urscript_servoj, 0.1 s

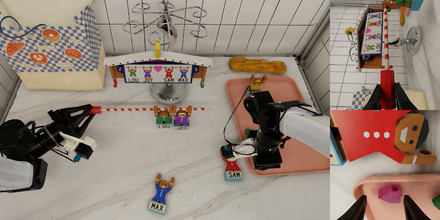R joints 8 100 60 -52 10 -82, 284 -290 30, -1 -17 -99, 100 1 -1, 56. L joints 7 102 25 77 54 87, 374 207 154, 67 -74 0, -4 -4 -100, 20. Camera 4 5 714, 56 -1 -83, -1 -100 1
servoj([0.1448, 1.7373, 1.0498, -0.9072, 0.1663, -1.4347]) # right
rq_move(101) # right
servoj([0.1148, 1.7876, 0.4354, 1.3436, 0.9401, 1.5167]) # left
rq_move(201) # left

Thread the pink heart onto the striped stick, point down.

servoj([0.1398, 1.7572, 1.0296, -0.8481, 0.1801, -1.4421]) # right
rq_move(98) # right
rq_move(255) # left
